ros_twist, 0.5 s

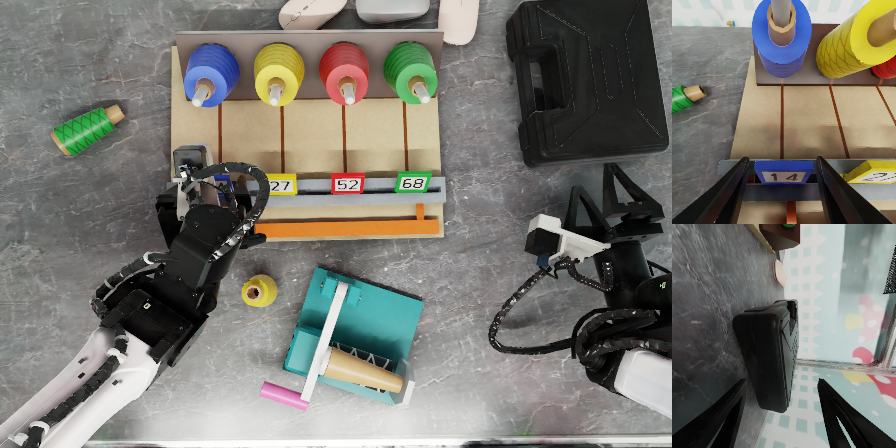R 396 -374 76, 97 12 -22, 23 -6 97, 71. L 394 137 54, 77 2 -64, 2 -100 0, 67. Camera 278 -4 719, 10 -3 -99, 0 -100 3

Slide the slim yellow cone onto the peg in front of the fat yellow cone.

right_twist: {linear: {x: 0.000, y: 0.000, z: 0.000}, angular: {x: 0.00, y: 0.00, z: 0.00}}
right_gripper: {position: 0.071}
left_twist: {linear: {x: -0.036, y: 0.007, z: 0.013}, angular: {x: 0.03, y: 0.05, z: 0.02}}
left_gripper: {position: 0.068}
